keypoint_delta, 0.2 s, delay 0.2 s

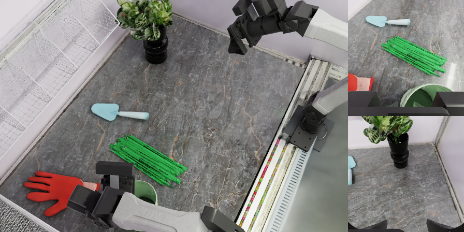R 215 864 792, -62 67 40, 55 1 83, 73. L -131 972 311, 9 72 69, 100 -5 -8, 30. Camera 1094, 1 86 51, 100 -1 0

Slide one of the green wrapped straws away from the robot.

R500500500500501500500500500 L498477500515500500478499503
